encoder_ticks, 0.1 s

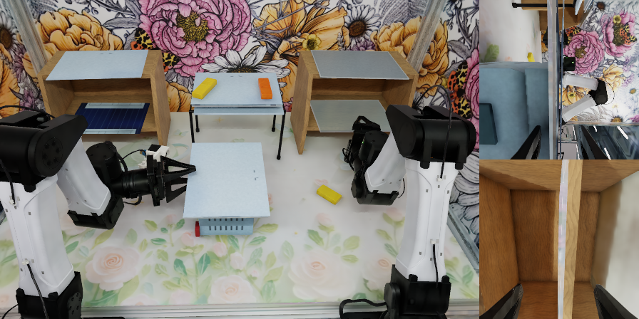R joints -4 125 43 80 8 90, 504 -356 110, 98 -19 -2, -2 -1 -100, 71. L joints -9 109 25 83 70 -90, 295 98 138, 19 -98 -1, 1 -1 100, 40. Camera -246 11 664, 75 -3 -66, -3 -100 2
2001,3465,2541,2956,2136,3067,71,1947,3288,2337,2991,2849,1027,40

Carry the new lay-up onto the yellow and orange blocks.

2001,3465,2541,2956,2136,3067,70,1945,3276,2325,2986,2840,1031,40
